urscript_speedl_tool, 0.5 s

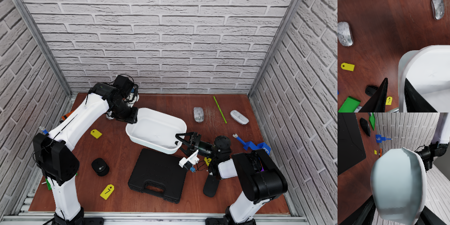R 51 703 423, -93 -2 35, 1 -100 -3, 63. L -156 681 510, 20 95 25, 94 -11 -33, 34. Camera 881, 1 77 63, 100 -2 0

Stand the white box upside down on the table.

speedl(in_tool([0.003, 0.000, 0.001, 0.00, 0.01, 0.00]), a=5) # right
rq_move(112) # right
speedl(in_tool([-0.006, -0.002, -0.058, 0.00, 0.02, 0.01]), a=5) # left
rq_move(48) # left
